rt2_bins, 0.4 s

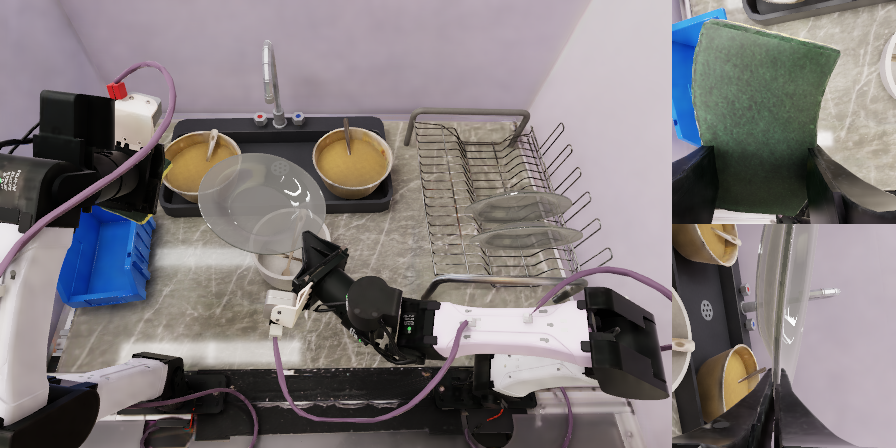R 199 42 275, 70 72 -3, 20 -15 97, 4. L 250 302 352, 69 9 -72, -12 -96 -24, 53. Camera -121 9 860, 51 -3 -86, -2 -100 2

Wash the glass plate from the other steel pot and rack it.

0 126 129 126 243 228 157 255 132 106 131 119 130 126 163
